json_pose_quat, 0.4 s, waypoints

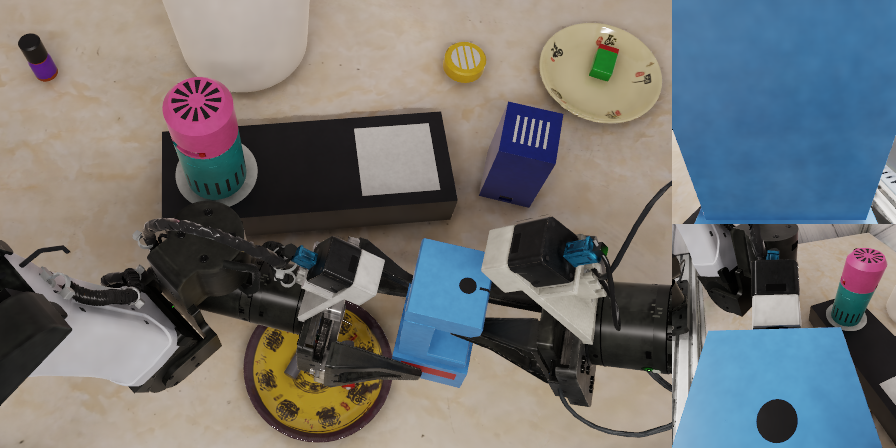R 163 -111 243, 24 86 -45, 96 -28 -2, 27. L 170 -78 164, -26 -97 -1, -97 26 2, 64. Camera 3 -2 745, 41 -2 -91, -1 -100 2
{"right": {"position": [0.163, -0.111, 0.243], "rotation": [0.322, -0.686, -0.506, -0.413], "gripper": 0.027}, "left": {"position": [0.170, -0.078, 0.164], "rotation": [0.562, 0.438, -0.559, 0.425], "gripper": 0.064}}

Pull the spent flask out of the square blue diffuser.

{"right": {"position": [0.161, -0.112, 0.230], "rotation": [0.323, -0.688, -0.505, -0.409], "gripper": 0.000}, "left": {"position": [0.169, -0.079, 0.164], "rotation": [0.564, 0.436, -0.560, 0.423], "gripper": 0.023}}
